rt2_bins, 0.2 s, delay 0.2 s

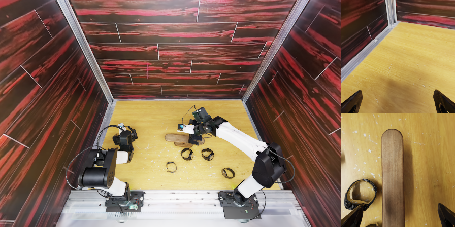R 317 -50 156, 27 43 -86, 96 -13 24, 96. L 369 367 85, 82 41 -40, 43 -90 -4, 96. Camera -107 56 889, 62 0 -78, 0 -100 0

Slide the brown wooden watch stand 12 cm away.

0 131 136 112 139 125 132 20 128 128 128 128 128 128 0
